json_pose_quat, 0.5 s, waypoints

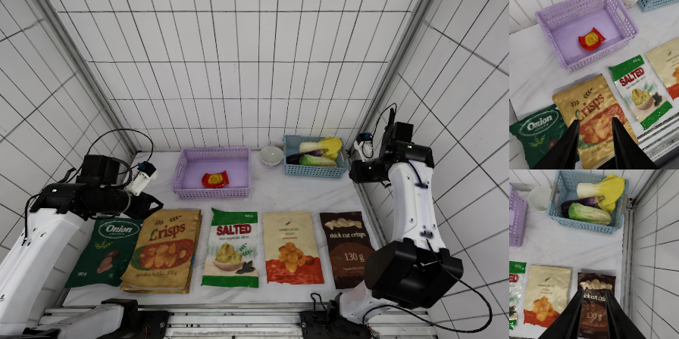R 384 -400 258, 50 4 -86, 7 -100 0, 32. L 284 249 246, 46 -27 -85, -45 -89 4, 39. Camera -54 -65 801, 65 0 -76, 0 -100 0
{"right": {"position": [0.384, -0.400, 0.258], "rotation": [0.011, -0.964, -0.036, -0.262], "gripper": 0.032}, "left": {"position": [0.284, 0.249, 0.246], "rotation": [0.084, 0.936, -0.218, 0.263], "gripper": 0.039}}

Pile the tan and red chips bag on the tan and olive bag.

{"left": {"position": [0.294, 0.254, 0.250], "rotation": [0.062, 0.936, -0.205, 0.279], "gripper": 0.040}}
